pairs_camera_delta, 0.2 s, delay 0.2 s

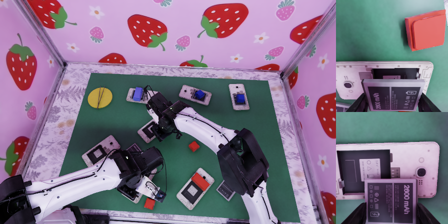R -19 77 840, -17 28 94, 76 -57 31, 63. L -113 261 723, -2 49 87, -51 75 -43, 63. Camera 805, 0 -48 -88

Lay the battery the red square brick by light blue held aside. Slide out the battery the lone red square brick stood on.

R: position x=+94 y=-27 z=-20 rotation rx=+4.3 ry=-4.1 rz=+0.6 grip=-15 | L: position x=+105 y=-19 z=+4 rotation rx=+0.0 ry=-0.1 rz=-1.4 grip=-15
